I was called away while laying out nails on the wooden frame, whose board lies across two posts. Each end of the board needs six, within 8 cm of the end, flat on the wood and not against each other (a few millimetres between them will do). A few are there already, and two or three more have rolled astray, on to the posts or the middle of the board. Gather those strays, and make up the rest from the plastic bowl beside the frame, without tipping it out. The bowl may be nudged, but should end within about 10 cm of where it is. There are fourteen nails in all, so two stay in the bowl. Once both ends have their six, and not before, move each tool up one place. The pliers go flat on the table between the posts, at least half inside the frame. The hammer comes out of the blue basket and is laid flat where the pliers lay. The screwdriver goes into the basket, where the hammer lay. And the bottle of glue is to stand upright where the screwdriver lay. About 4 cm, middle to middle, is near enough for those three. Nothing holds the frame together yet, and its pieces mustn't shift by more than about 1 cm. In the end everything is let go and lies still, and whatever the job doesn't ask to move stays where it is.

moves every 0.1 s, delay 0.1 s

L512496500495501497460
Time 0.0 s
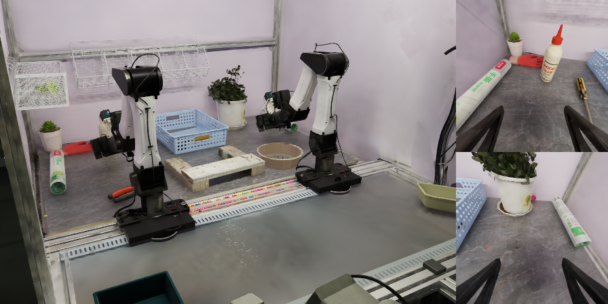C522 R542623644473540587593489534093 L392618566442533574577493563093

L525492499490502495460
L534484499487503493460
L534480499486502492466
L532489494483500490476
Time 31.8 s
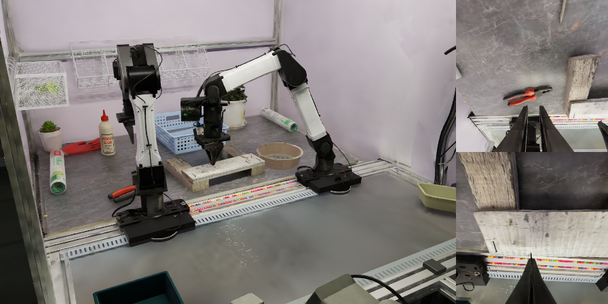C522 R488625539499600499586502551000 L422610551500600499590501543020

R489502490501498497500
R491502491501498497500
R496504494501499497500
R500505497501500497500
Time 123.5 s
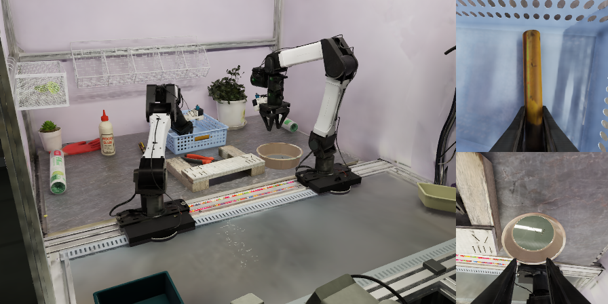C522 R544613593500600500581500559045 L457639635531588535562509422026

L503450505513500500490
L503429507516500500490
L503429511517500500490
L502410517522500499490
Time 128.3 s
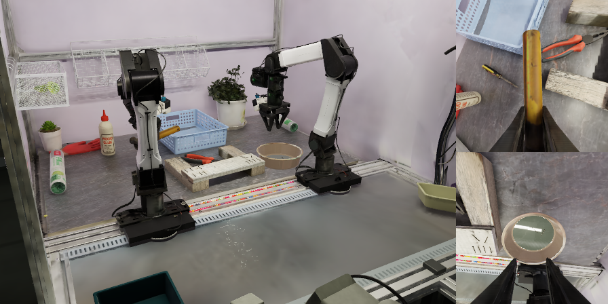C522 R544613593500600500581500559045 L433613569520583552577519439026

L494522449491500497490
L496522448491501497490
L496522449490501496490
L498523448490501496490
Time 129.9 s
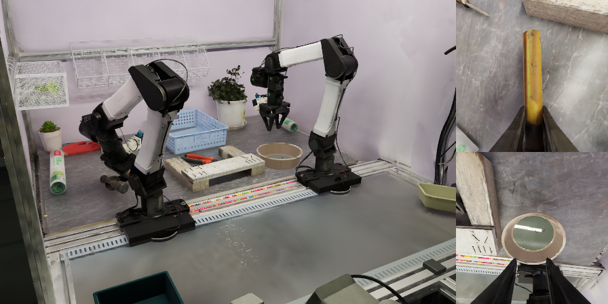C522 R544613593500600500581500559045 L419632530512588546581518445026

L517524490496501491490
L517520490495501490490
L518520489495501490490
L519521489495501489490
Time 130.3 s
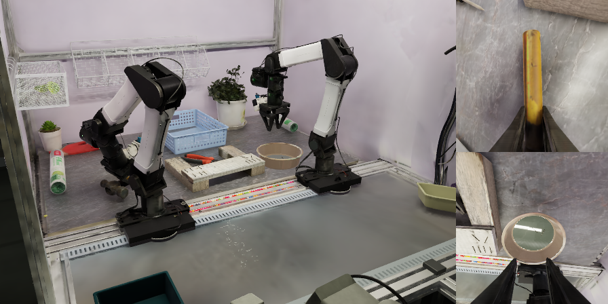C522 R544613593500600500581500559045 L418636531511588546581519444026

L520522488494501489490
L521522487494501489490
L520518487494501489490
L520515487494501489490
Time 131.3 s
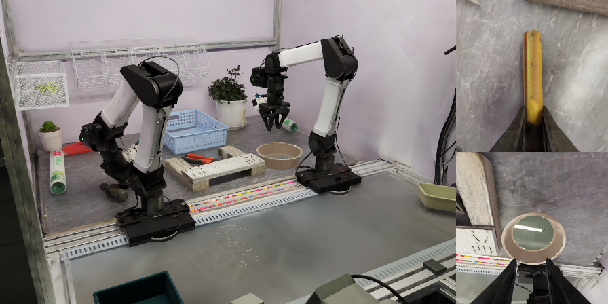C522 R544613593500600500581500559045 L418638531512588547581519445026

L520514487494501490490
L520513487494501490490
L520513487494501491490
L520512487494501491490
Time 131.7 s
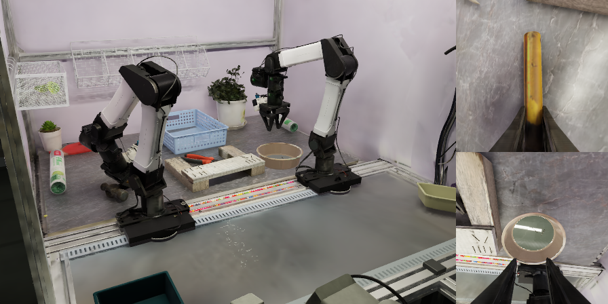C522 R544613593500600500581500559045 L418639531512587547581518445026

L519512487494501492490
L520512487494501491490
L519512487494501492521
L519512487494501492521
L519511487494501492518
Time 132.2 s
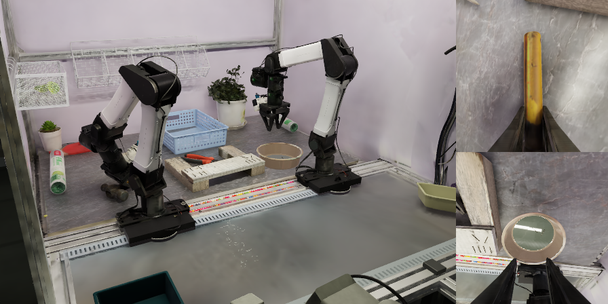C522 R544613593500600500581500559045 L419640531514587547581517444037

L513506490495501494500
L510504492496500495500
L510504492496500495500
L508480493496499496500
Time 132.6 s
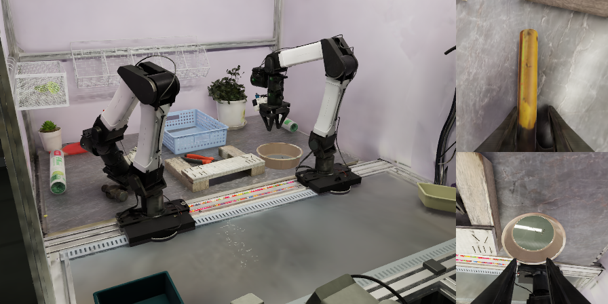C522 R544613593500600500581500559045 L421641529517588545581513443046

L506457495497499497500
L501443507499495498500
L495440521502491500500
L496463531502488498500
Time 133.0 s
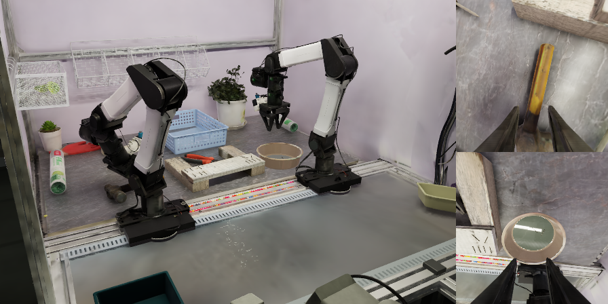C522 R544613593500600500581500559045 L422628531518588544582511444046

L495481536501485497500
L491492542502482498508
L483494548504480501508
L475491554507479505500
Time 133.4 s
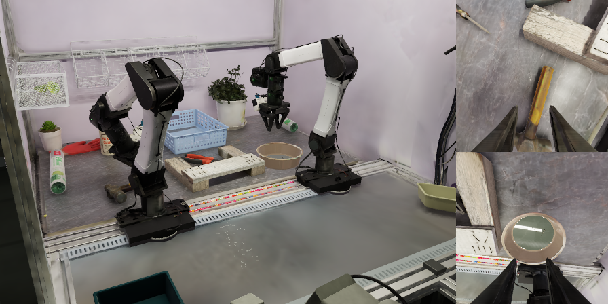C522 R544613593500600500581500559045 L427626539523588542588500452053

L472489557509479506500
L471487560510479507500
L471487561510479507500
L471486562510479507500
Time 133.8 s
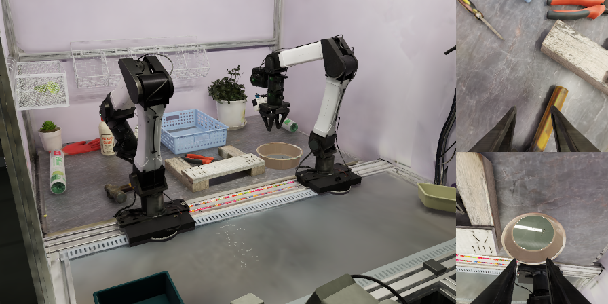C522 R544613593500600500581500559045 L425628549518588544593499463054

L472485563511479507500
L472484563512479506500
L473483563512480506500
L473482564512480506500
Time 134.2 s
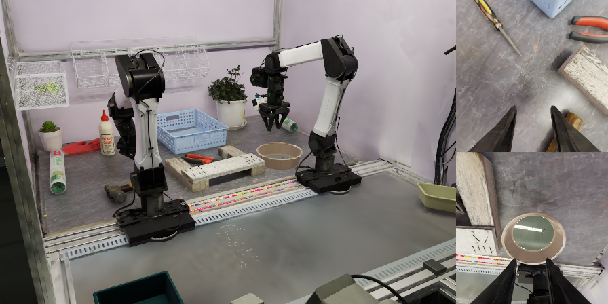C522 R544613593500600500581500559045 L423630562512588547597499477054

L475482564513480506500
L476482564513480506500
L476482563513479506500
L476481564513480506500
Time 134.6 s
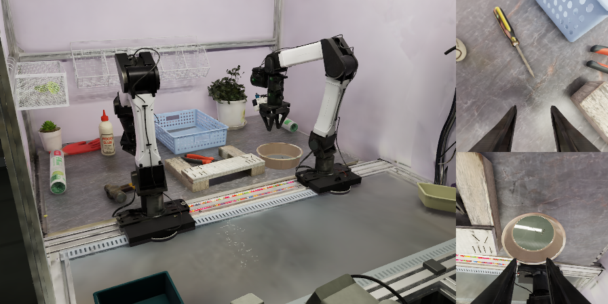C522 R544613593500600500581500559045 L421631576505587549600500491054

L476480564513480505500
L477480563513480505500
L478481562513480505500
L479482561513480505500
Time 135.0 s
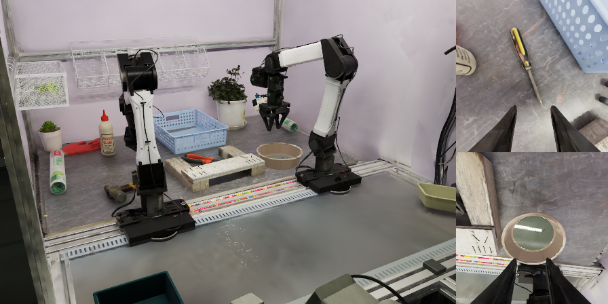C522 R544613593500600500581500559045 L418632590497586551600500506054

L480482560513480504500
L481480548512484505500
L482480544512485505500
L482480541512486505500
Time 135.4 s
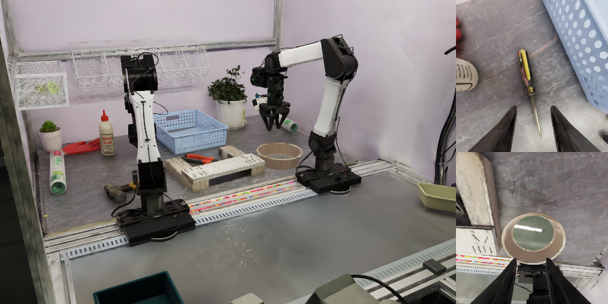C522 R544613593500600500581500559045 L417632602490585553598500518054

L483481543512486504500
L485482536511488504500
L487485531510490504500
L487487527509492505500
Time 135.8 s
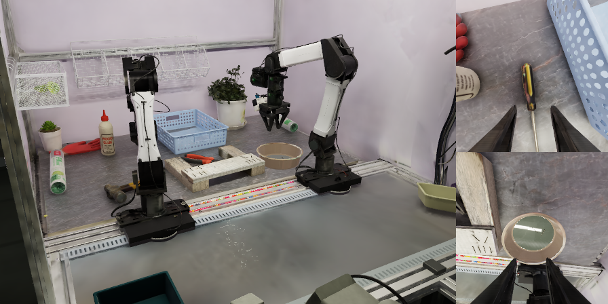C522 R544613593500600500581500559045 L415632609486583554596499526054

L488489527509493505500
L488490526509493505500
L488488526510493505500
L488487528510493505500
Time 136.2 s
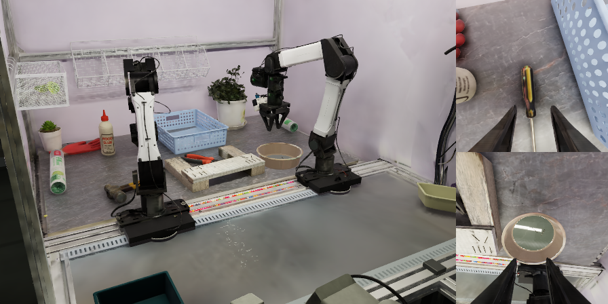C522 R544613593500600500581500559045 L415635611485584552596499529054

L488485529511494505500
L488483528511494505500
L488482524511495505500
L489480523511495506500
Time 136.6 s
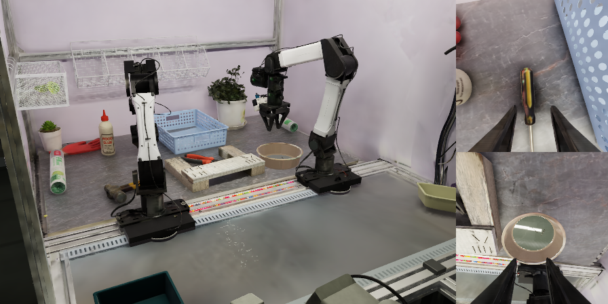C522 R544613593500600500581500559045 L415637612484584552595499531054

L489480523511496506500
L489480523511496506500
L489480522511496505500
L490482520510496505500
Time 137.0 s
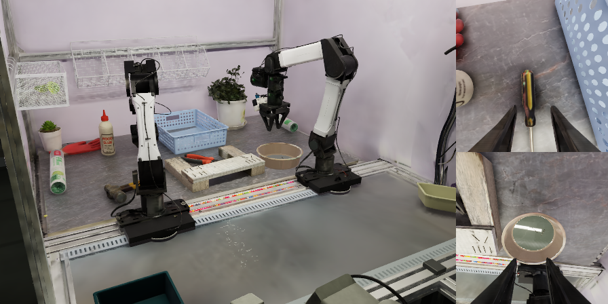C522 R544613593500600500581500559045 L414636613482583553595499532054

L493486515507497503500
L496492510505498502500
L498497505
hold
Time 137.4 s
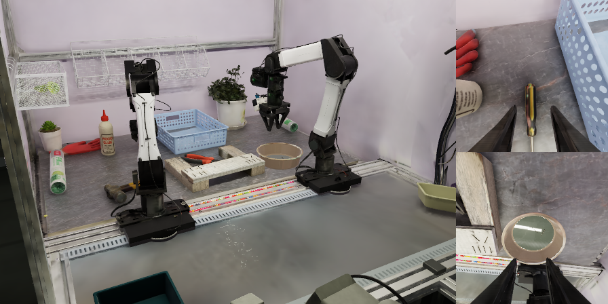C522 R544613593500600500581500559045 L412631618477577559593500535054

L501502499
L501503498
L501503498
L501503498
L501502498
L501502498
L501502498
L501502498
L501502498
L501502498
L501502498
L501502498
L501502498
L501502498
L501501498
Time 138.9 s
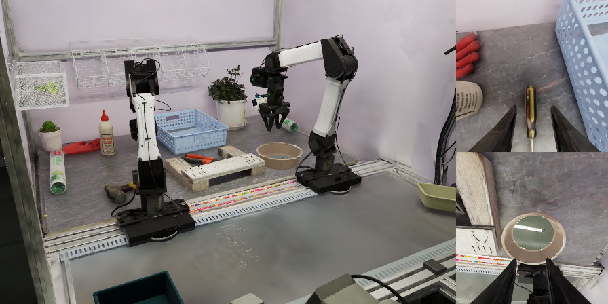C522 R544613593500600500581500559045 L412632618477577559593500536054

hold
hold
hold
L499506497500499500500
L499513495500498500500
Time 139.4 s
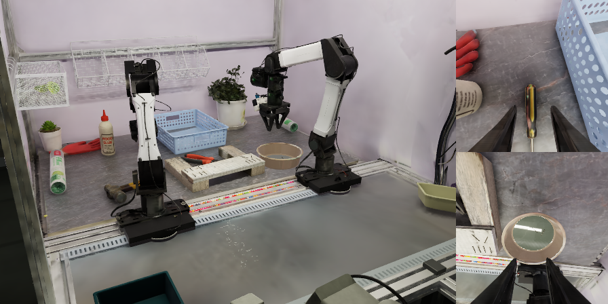C522 R544613593500600500581500559045 L412632618477578559593500536054

L499517494500497500500
L498516498502496501500
L497515502503497501500
L496515504503497501500
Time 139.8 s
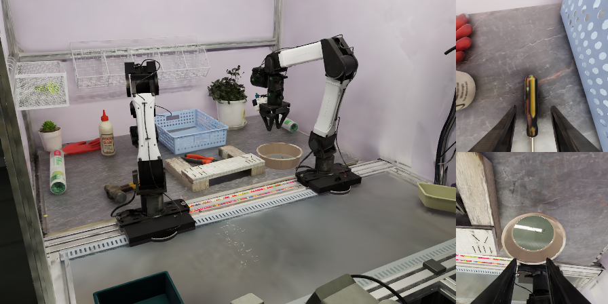C522 R544613593500600500581500559045 L413638615478580556593500537054

L496514506503498501500
L496513506503498502500
L496510505503498502500
L496510504502498501500
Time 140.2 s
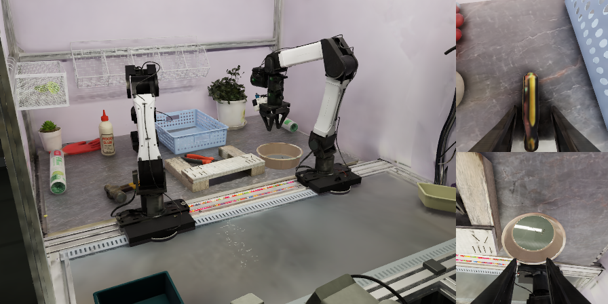C522 R544613593500600500581500559045 L413643615477579557593500537054

L497510501501499501460
L498510500500499500460
L499510498499499500465
L500510498499499499481
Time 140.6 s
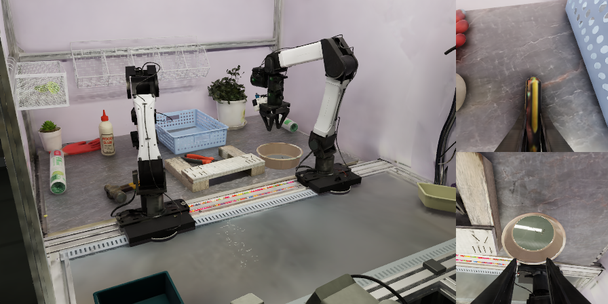C522 R544613593500600500581500559045 L412643616475577559592501538019

L500510498499499499481
L500510498499499499481
L500488497
L500465496
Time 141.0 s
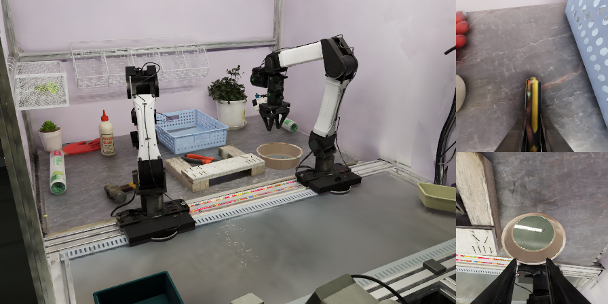C522 R544613593500600500581500559045 L412643617475576560592500539019

L500443495
L500422496
L499424503503500501490
L498411508507500502490
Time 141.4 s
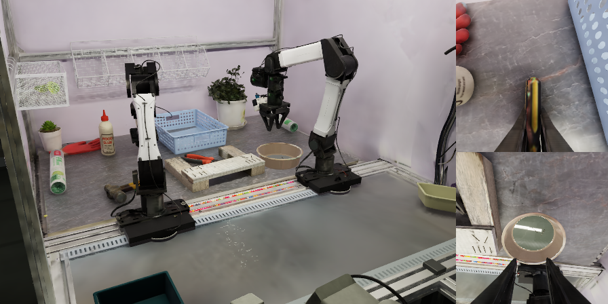C522 R544613593500600500581500559045 L412637614476582553592502539019

L498409506506500502490
L499426504505500501490
L499434503506500501490
L500444500506500501490
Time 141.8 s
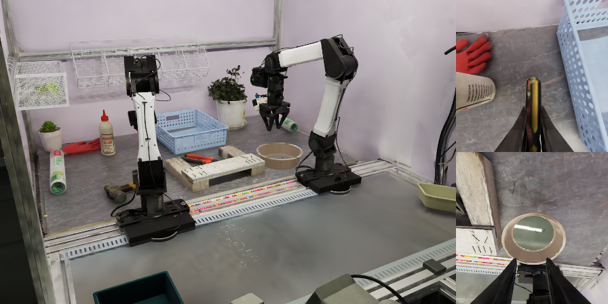C522 R544613593500600500581500559045 L411622616476581554592502539019

L500453501506500501490
L500454503507500502490
L499455505509500502490
L499454507510500502490
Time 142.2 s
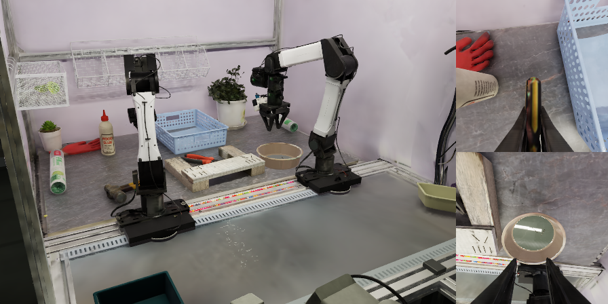C522 R544613593500600500581500559045 L412620614477583550592502539019

L499453508510500502490
L499453508511500502490
L498456508510500502490
L499468506508500502490
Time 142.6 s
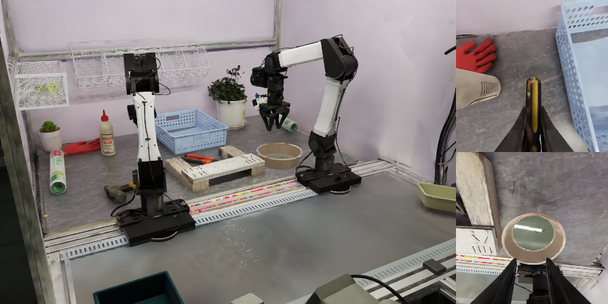C522 R544613593500600500581500559045 L412615615476581553592502539019

L499485504504500501490
hold
L500508500
L500508500
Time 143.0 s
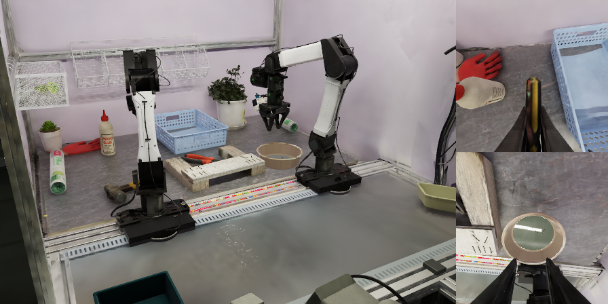C522 R544613593500600500581500559045 L411607616475577558592501539019

L500508500
L500508500
L500508500
L500508500
L500507500
L500507500
L500507500
L500505500
L501503500
hold
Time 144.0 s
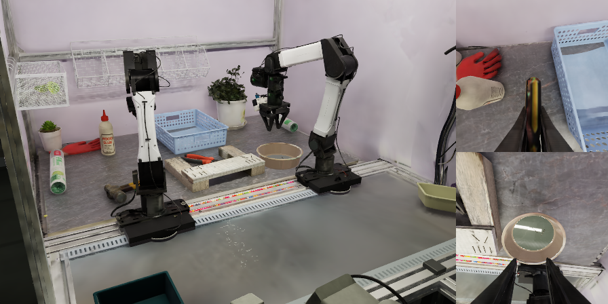C522 R544613593500600500581500559045 L411608616475578558592501539019

hold
hold
hold
hold
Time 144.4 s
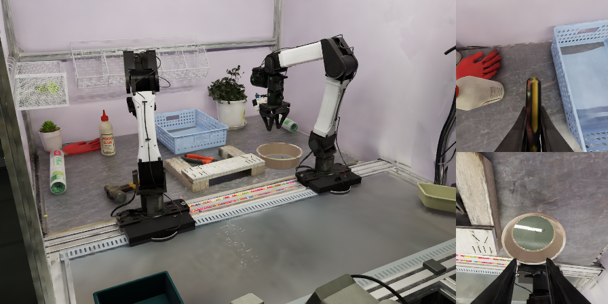C522 R544613593500600500581500559045 L412609616475578558592501539019

hold
L512499506501507500490
L525499512502513501490
L536499518502519501490
L542499520502523502490
L541498521502524502490
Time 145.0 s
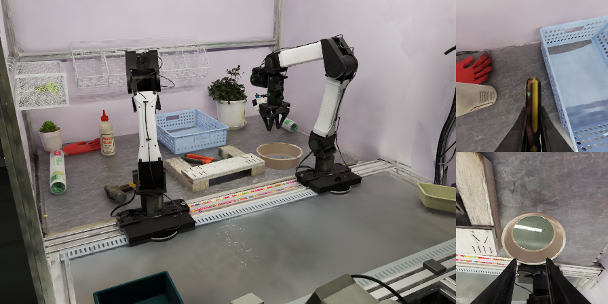C522 R544613593500600500581500559045 L419609619482577561596500529019

L539493522504524502490
L538487525506524502490
L539484526507524503490
L540483527507525503490
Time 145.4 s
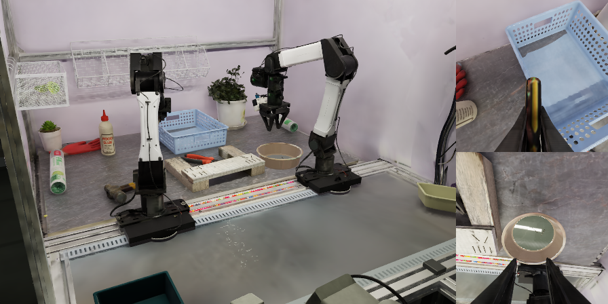C522 R544613593500600500581500559045 L432612624496577563600500507019

L541485526507525502490
L541486524506525502490
L541488522505525502490
L541489520505525502490
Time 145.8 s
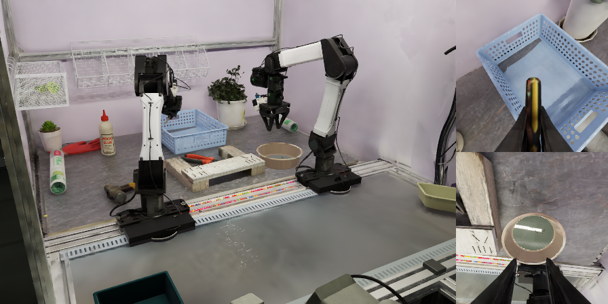C522 R544613593500600500581500559045 L444610632509574567599501485019

L542490518504525502490
L542492516503525502490
L542492516503525502490
L540499513502526501490
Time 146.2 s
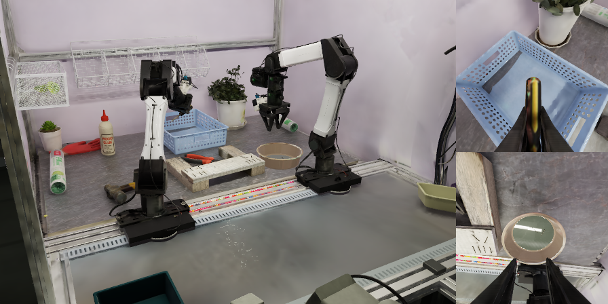C522 R544613593500600500581500559045 L457609639523571566593504463019

L537506510502526501490
L526521503501524501490
L515532497500523501490
L508537495497517501490
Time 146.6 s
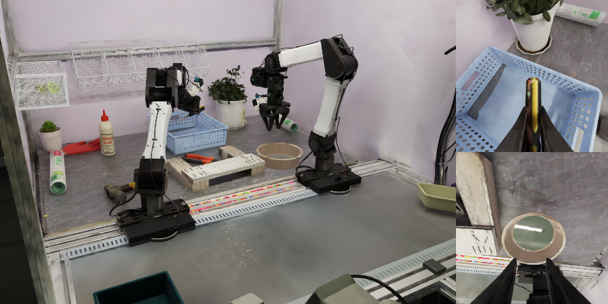C522 R544613593500600500581500559045 L467614644538570560581506442019

L506539496496512501490
L502539497494507500490
L501533498495505500490
L500520499497504500490
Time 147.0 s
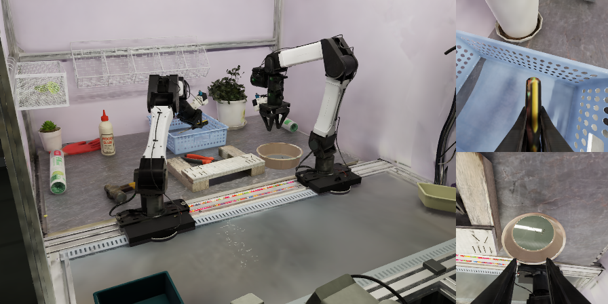C522 R544613593500600500581500559045 L469628642541575552576503436019

L500512500498503499490
L500506502499503499490
L500506502499503499490
L500508500498503499490
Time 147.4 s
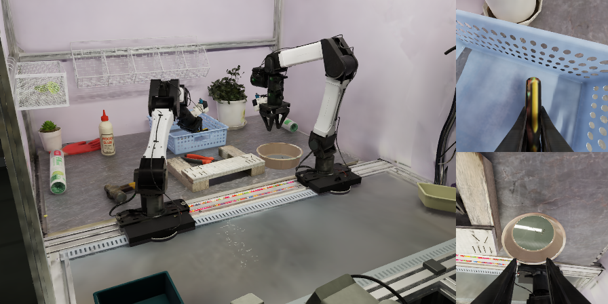C522 R544613593500600500581500559045 L469635642541577549576501435019

L500509498497503499490
L500505498498503499490
L500503499
L500501499
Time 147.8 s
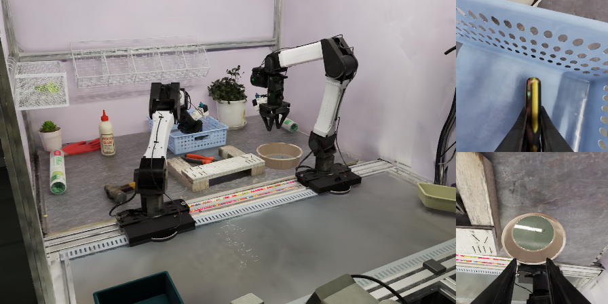C522 R544613593500600500581500559045 L469640642541578547576500435019

L500503499
L500505499
L500504499
L500504499
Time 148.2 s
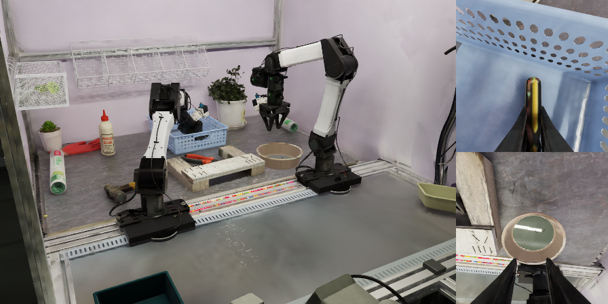C522 R544613593500600500581500559045 L469640643541578548576500435019

L500504498
L500504498
L500503498
L500502498
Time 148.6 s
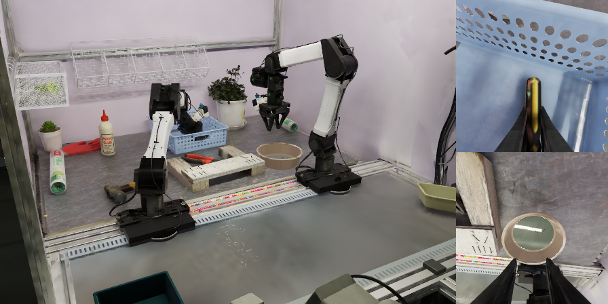C522 R544613593500600500581500559045 L469641643541578547575500434019

L500501498
hold
L498500499
L498501499
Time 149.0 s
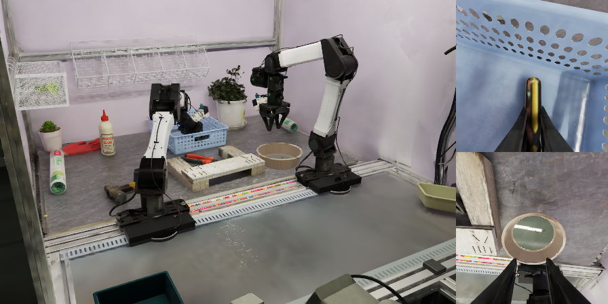C522 R544613593500600500581500559045 L469641642543577547574500433019

L498501499
hold
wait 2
L500500499499500500518
L500500499499500500518
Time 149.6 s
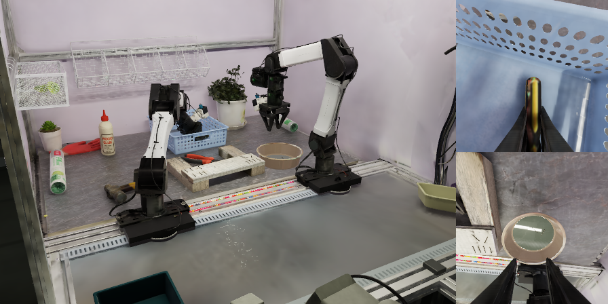C522 R544613593500600500581500559045 L469641642543577547574499433020

L500500500499500500516
hold
hold
hold
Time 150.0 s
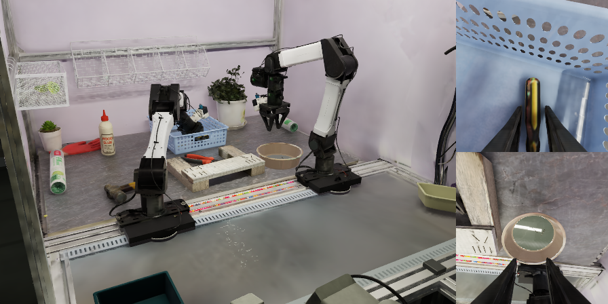C522 R544613593500600500581500559045 L469641642543577546574499433037

L500476501504499500500
L499452502509499500500
L498430502511498499500
L498429505512498499500
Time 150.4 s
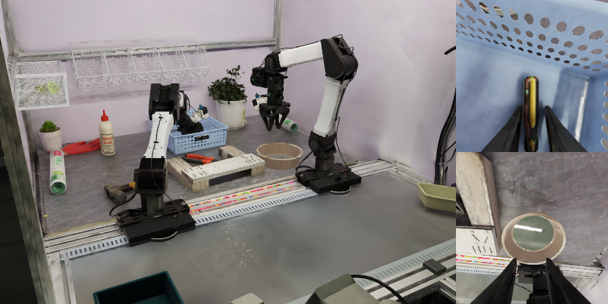C522 R544613593500600500581500559045 L469640641543578545574498433037

L497414508515496499500
L487424499511490499500
L476432490507485499500
L465447485505481499500
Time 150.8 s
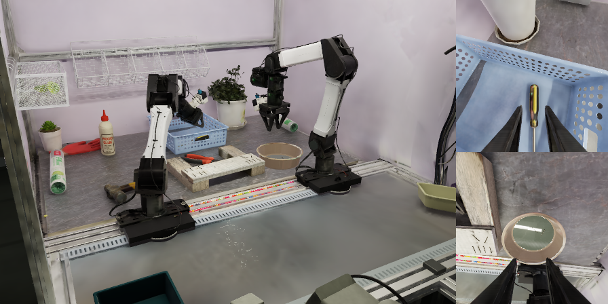C522 R544613593500600500581500559045 L468623641543573553576503435037

L458457485505478500500
L456466485505477500523
L458470486505477500523
L459468487506478501512
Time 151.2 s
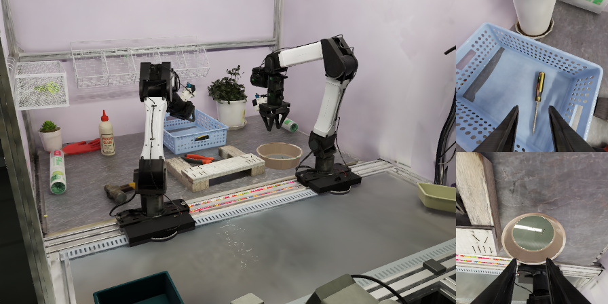C522 R544613593500600500581500559045 L455616633532574559587501451059

L459466487507478501500
L458464486508477501500
L458464485508477501500
L458465484508477501500
